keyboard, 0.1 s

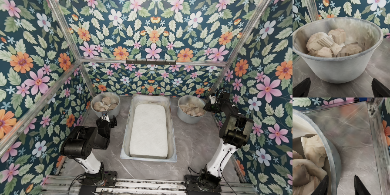R 517 753 598, -6 82 57, 98 16 -13, 37. L -290 760 506, -21 26 94, 98 5 20, 92. Camera 865, 1 72 69, 100 -1 0

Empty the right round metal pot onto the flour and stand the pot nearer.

R> a1 f2 w2 x8
